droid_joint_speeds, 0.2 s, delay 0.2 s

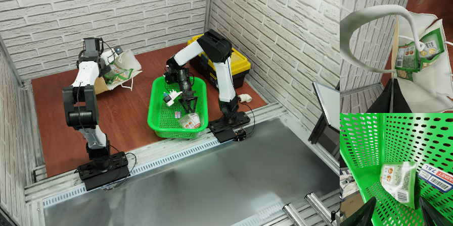R joints 32 107 61 -79 -24 -59, 115 -151 60, -67 8 -74, 73 -10 -68, 85. L joints -18 72 62 -25 2 60, 366 176 257, 76 -28 -58, -64 -31 -70, 2. Camera -738 326 1025, 64 -28 -71, -40 -92 0

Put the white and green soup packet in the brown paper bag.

[0.10, -0.21, -0.03, -0.09, -0.05, 0.11, 0.49, 0.00, 0.00, 0.00, 0.00, 0.00, 0.00, 1.00]
